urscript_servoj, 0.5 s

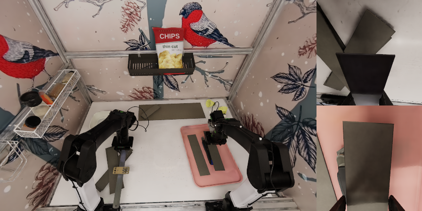R joints 3 95 63 -48 4 2, 325 -305 58, 16 -6 -99, -2 -100 5, 50. L joints -20 107 83 -81 1 -21, 263 205 89, -25 9 -96, 0 -100 -10, 27. Camera -62 18 811, 68 -1 -73, -2 -100 -1
servoj([0.0465, 1.6593, 1.1045, -0.8437, 0.0623, 0.0347]) # right
rq_move(111) # right
servoj([-0.3559, 1.8641, 1.4466, -1.4165, 0.0099, -0.3602]) # left
rq_move(177) # left

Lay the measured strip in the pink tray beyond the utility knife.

servoj([-0.1257, 1.6740, 1.0307, -0.6852, -0.0562, -0.2499]) # right
rq_move(145) # right
servoj([-0.6394, 2.0650, 1.6596, -1.4316, 0.0939, -0.6451]) # left
rq_move(218) # left
